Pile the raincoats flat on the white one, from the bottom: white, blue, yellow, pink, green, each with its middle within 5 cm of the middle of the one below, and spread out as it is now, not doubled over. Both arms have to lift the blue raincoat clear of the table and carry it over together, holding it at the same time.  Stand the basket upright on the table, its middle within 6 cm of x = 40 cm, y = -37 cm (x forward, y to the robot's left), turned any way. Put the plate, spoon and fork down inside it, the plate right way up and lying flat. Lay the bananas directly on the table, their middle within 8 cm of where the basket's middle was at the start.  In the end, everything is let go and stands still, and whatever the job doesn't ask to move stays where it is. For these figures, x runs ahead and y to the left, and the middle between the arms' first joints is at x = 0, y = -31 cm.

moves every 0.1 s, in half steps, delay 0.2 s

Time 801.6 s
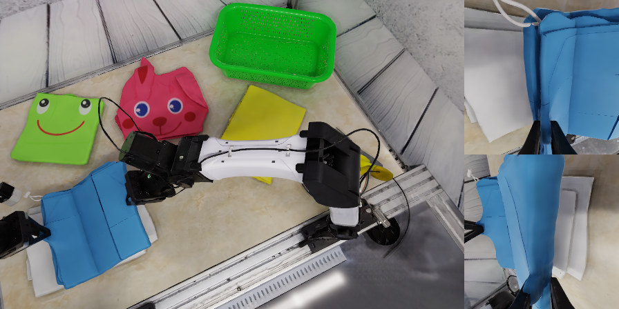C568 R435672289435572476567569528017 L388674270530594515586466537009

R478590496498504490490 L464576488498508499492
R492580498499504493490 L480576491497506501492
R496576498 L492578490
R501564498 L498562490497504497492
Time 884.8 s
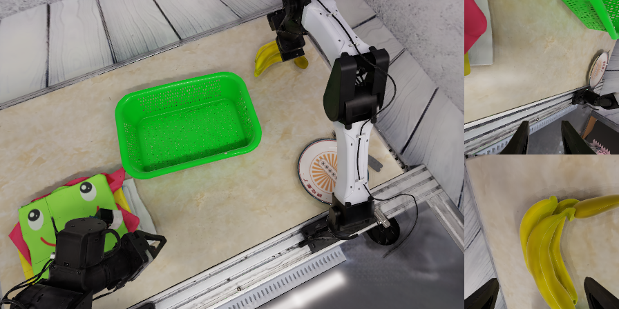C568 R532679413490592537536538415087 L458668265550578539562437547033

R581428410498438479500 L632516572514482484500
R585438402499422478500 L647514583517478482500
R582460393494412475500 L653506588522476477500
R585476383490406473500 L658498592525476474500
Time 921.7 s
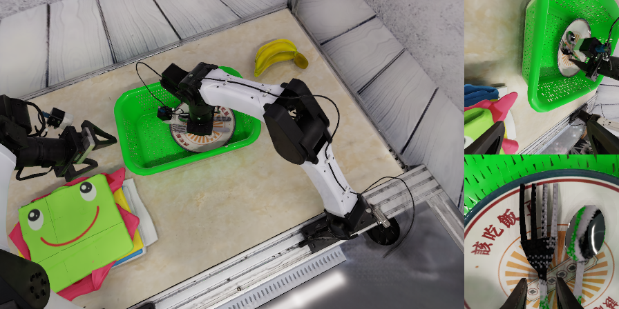C568 R473697350493600506509495599028 L421663317555577531567437539087

R500480500
R500460500
R500422500
R497388501
R505370498
R519368491
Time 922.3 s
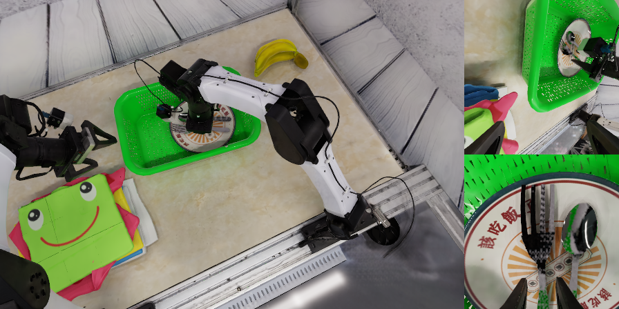C568 R473692351493600506509494599028 L421663317555577531567437539087

R549390481496500494509
R571406475494500493509
R606426471494500493520
R627426473497498497516
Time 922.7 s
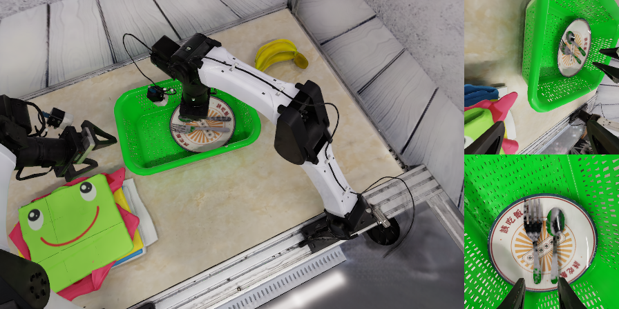C568 R472676351491599508509493599034 L421663317555577531567437539087

R648428475501498503526
R651432479504496506518
R634444480505494509521
R612452486507492510513
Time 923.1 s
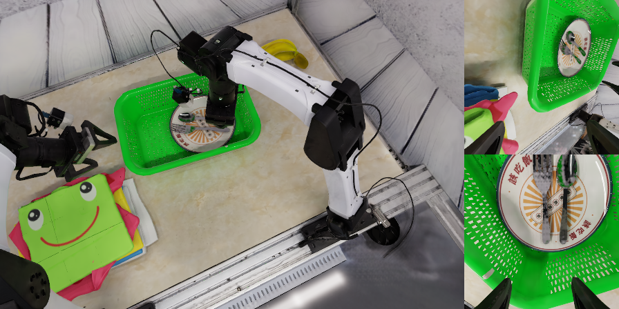C568 R493669346497600504511497599065 L421663317555577531567437539087

R578462489505490509513
R558470489505490509506
R530476492503490508500
R515480491503492508500
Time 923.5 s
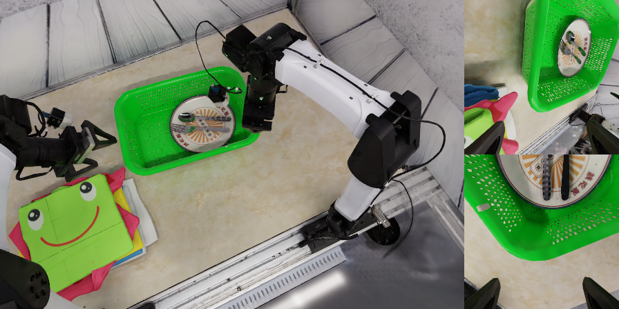C568 R512664343496600505512495599085 L421663317555577531567437539087

R502478496503494508500
R502480496501496507500
R502478496501496507500
R502478496503496508500
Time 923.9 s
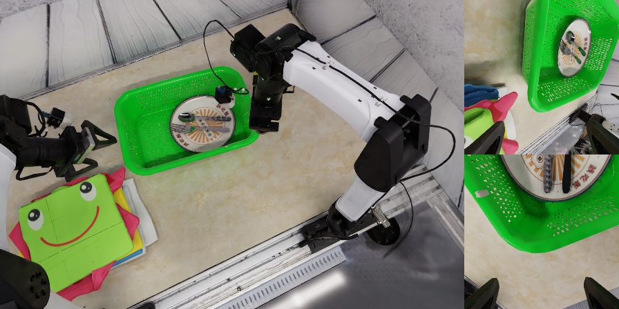C568 R514664343496600505510495599087 L421663317555577531567437539087

R502480496503496508500
R502482496502498505500
R501492498
hold
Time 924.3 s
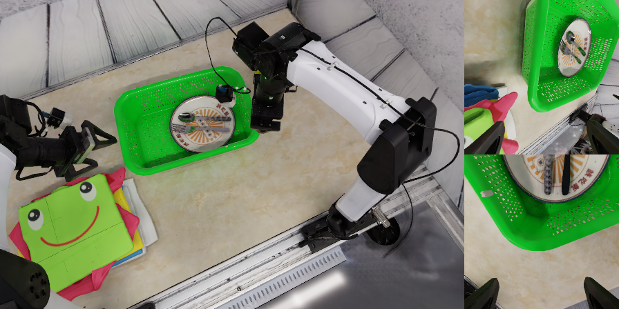C568 R514662342493600506508494599087 L421663317555577531567437539087

hold
hold
hold
hold
R499504502
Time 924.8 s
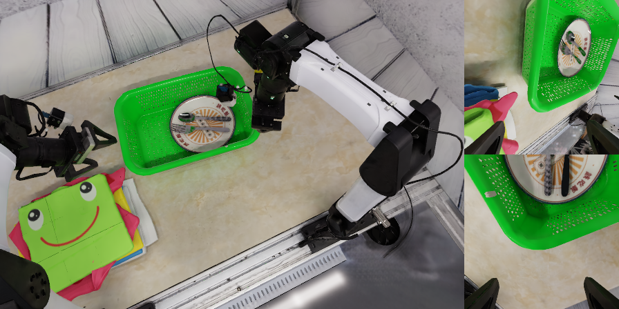C568 R514661342492599507508494600087 L421663317555577531567437539087

R500506500
R500506500
hold
hold
